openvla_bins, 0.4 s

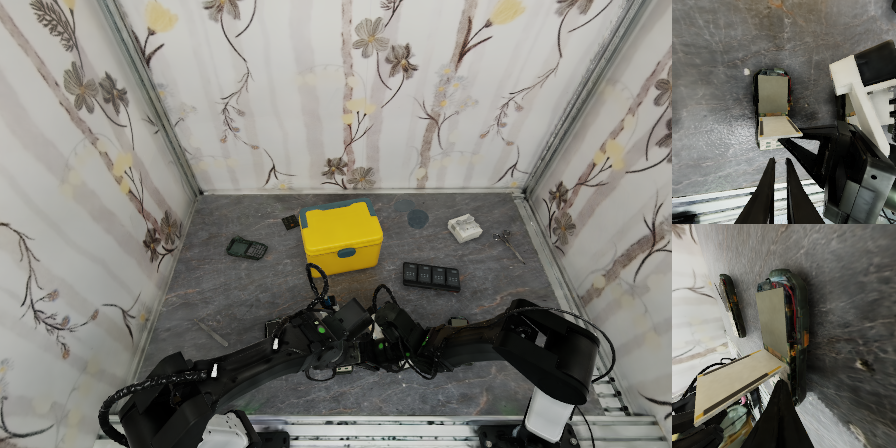R 34 331 860, -76 40 51, 65 50 57, 0. L 14 300 812, 20 43 88, 97 -21 -12, 11. Camera 904, -2 -63 -78

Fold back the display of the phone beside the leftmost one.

128 131 130 129 128 127 0 128 129 132 128 128 128 28
